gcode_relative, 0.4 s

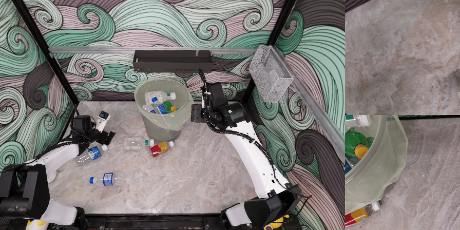R 357 -193 329, 68 11 -72, 5 -99 -11, 68. L 413 264 138, 75 -19 -64, -40 -89 -21, 92. Camera -128 -64 881, 65 -1 -76, -1 -100 1

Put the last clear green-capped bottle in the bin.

T1 G91 G1 X-33.0 Y-88.3 Z-31.3 A-3.1 B-2.5 C-6.6 S68.9
T2 G91 G1 X-8.6 Y-57.5 Z0.6 A5.5 B9.9 C-30.3 S87.5
